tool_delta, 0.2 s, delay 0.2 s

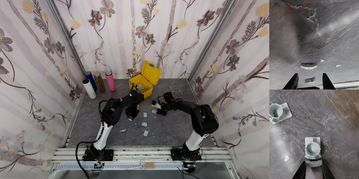R 216 871 462, -40 90 17, 39 0 92, 28. L -26 864 397, -16 94 -30, 87 0 -49, 41. Camera 897, 1 77 63, 100 -1 0

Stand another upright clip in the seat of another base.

R504499506501500500495 L505497519500501499501
